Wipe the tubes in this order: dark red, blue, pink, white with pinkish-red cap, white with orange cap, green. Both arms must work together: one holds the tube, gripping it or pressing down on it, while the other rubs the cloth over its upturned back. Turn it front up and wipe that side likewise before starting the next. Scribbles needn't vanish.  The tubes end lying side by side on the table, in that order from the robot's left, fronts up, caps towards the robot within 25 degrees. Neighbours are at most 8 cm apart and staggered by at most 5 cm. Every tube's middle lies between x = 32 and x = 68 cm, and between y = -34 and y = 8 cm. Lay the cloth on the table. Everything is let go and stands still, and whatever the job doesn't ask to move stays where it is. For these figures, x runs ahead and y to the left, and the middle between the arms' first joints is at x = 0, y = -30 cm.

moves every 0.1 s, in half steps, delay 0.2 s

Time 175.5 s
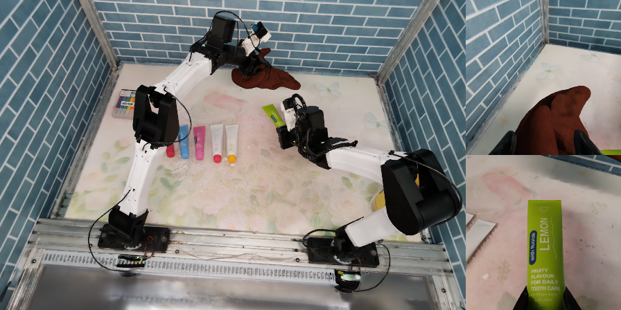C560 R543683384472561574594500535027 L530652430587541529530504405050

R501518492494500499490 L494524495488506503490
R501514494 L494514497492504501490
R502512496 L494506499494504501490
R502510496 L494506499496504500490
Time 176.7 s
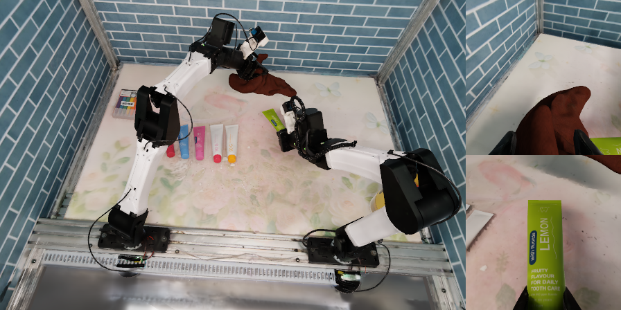C560 R544686382473564572594500535026 L529657428586545524528498404050

L502494500
L502494500
L502494500
L500494500
L502494500
L500494500
L502494500
L502494500
L500494500
L500494500
L500494500
R490502497500504500490 L500502500
R477506492502508500490 L498510500
R452514482502518500490 L494532501
R432522474504528500490 L490552499
R419526471506538501490 L484560497
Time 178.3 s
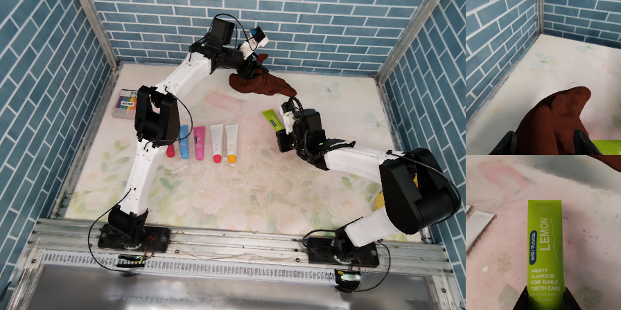C560 R540687381474564572594501533026 L529659429586545524528498404049

R419526473510548501490 L482548502
R428524482514554503490 L480536506510500495490
R429516492518556504490 L479526508511500493490
R452514502519550506490 L479526510511500493490
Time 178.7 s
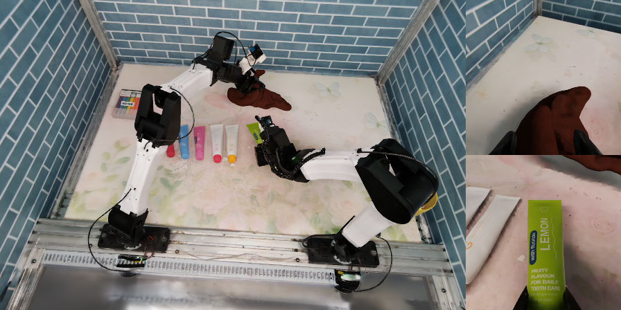C560 R524696372484567573597498523026 L527676427585549521528494404049

R472520504516544505490 L479534508509500493490
R501522508512534501490 L480536506510502495490
R509520511510524499490 L482544504508502495490
R507510511510514499490 L484540503506502496490
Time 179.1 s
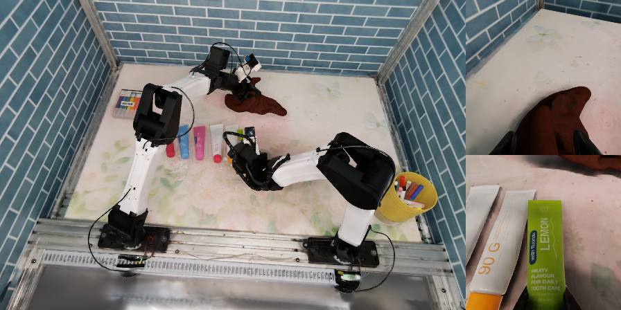C560 R515703370496563578600499506026 L525683428585547523528496404049

R501500512510510499490 L486540501
R501496510508506499490 L490532501
R503496508506506497490 L492532499
R503494506506504496532 L492532499496502500540
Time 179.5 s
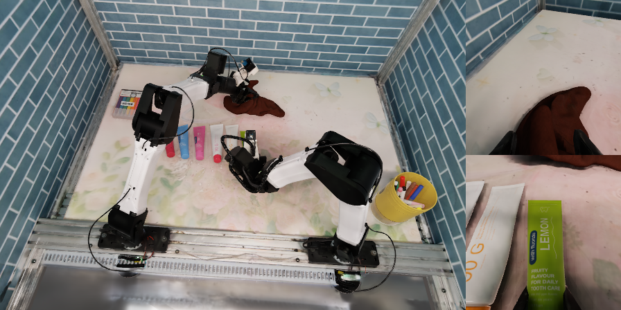C560 R516705371498562579600501501026 L524685429586544525528500404049

R504496506506504496532 L492534497494500503540
R504496504503504494523 L490536495492500503533
R506500501503504494500 L490538495492500503506
R506502499501504492500 L490538495492500503500
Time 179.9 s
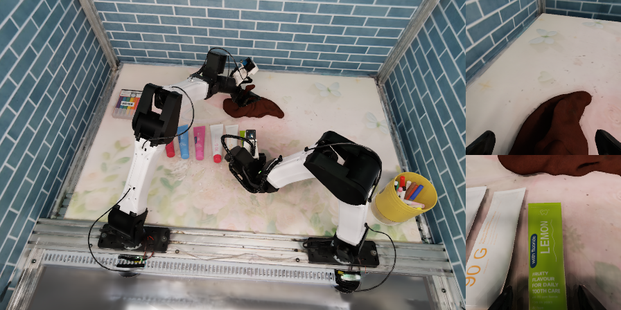C560 R515704371498560580600502501057 L524684429587543525528501404090

R504502500499502494500 L490534497492500503500
L494520499
L500504498
L502496496
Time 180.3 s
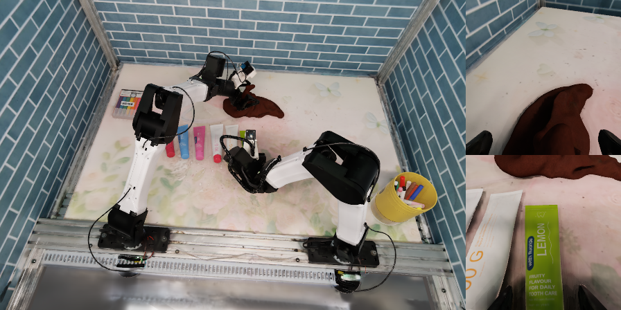C560 R516704372501559581600500499057 L522690429586544524528498404093

L502494498
L502496498
L502494498
L502496498
